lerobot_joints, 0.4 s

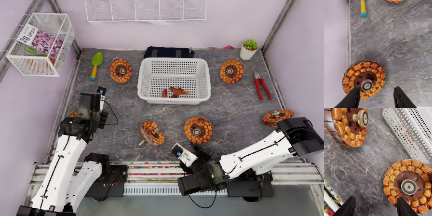R joints 107 81 41 -43 55 44, 70 -51 103, 77 29 -57, 61 -62 50, 52. L joints -9 38 40 -54 -21 14, 208 331 176, 64 26 -73, -12 -90 -42, 44. Camera -189 42 872, 51 1 -86, 0 -100 -2
{"right_j1.pos": 106.7, "right_j2.pos": 81.1, "right_j3.pos": 40.8, "right_j4.pos": -43.2, "right_j5.pos": 55.0, "right_j6.pos": 44.4, "right_grip.pos": 59, "left_j1.pos": -8.9, "left_j2.pos": 37.9, "left_j3.pos": 40.5, "left_j4.pos": -53.6, "left_j5.pos": -20.8, "left_j6.pos": 14.4, "left_grip.pos": 50}

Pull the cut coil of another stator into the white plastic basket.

{"right_j1.pos": 111.3, "right_j2.pos": 87.4, "right_j3.pos": 34.9, "right_j4.pos": -50.8, "right_j5.pos": 68.9, "right_j6.pos": 59.6, "right_grip.pos": 58, "left_j1.pos": -8.1, "left_j2.pos": 50.8, "left_j3.pos": 48.1, "left_j4.pos": -62.9, "left_j5.pos": -15.8, "left_j6.pos": 14.8, "left_grip.pos": 49}
